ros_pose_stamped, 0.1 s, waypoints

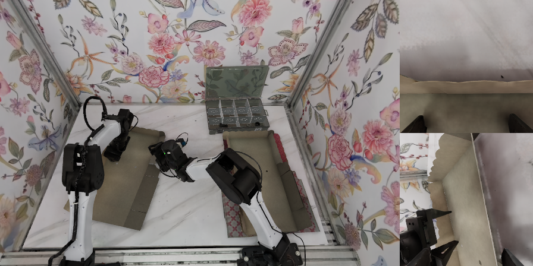R 438 95 55, 63 61 -48, -34 -34 -88, 69. L 486 275 17, 11 37 -92, 95 -30 0, 80. Camera -108 -28 900, 60 -8 -79, -11 -99 2
right_pose: {position: {x: 0.4378, y: 0.0949, z: 0.0547}, orientation: {x: -0.792, y: 0.333, z: -0.203, w: 0.470}}
right_gripper: {position: 0.0694}
left_pose: {position: {x: 0.4859, y: 0.2748, z: 0.0166}, orientation: {x: -0.792, y: -0.579, z: -0.157, w: 0.117}}
left_gripper: {position: 0.0797}

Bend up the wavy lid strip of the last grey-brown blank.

right_pose: {position: {x: 0.4386, y: 0.0951, z: 0.0554}, orientation: {x: -0.790, y: 0.335, z: -0.201, w: 0.472}}
right_gripper: {position: 0.0698}
left_pose: {position: {x: 0.4850, y: 0.2749, z: 0.0095}, orientation: {x: -0.793, y: -0.580, z: -0.148, w: 0.116}}
left_gripper: {position: 0.0803}
